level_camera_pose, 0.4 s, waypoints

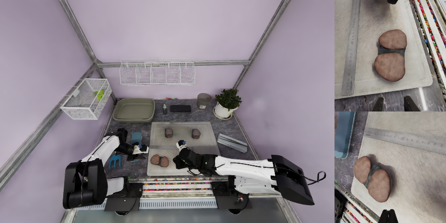R 43 711 196, -59 75 29, 81 53 26, 0. L -149 702 220, 70 71 -9, -10 -3 -99, 23. Camera 795, 0 77 63, 100 1 0
R511678299441575529581553526000 L463676305570571491490497401023

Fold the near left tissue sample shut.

R509676300440573532580554526000 L463676305570571491490498401022
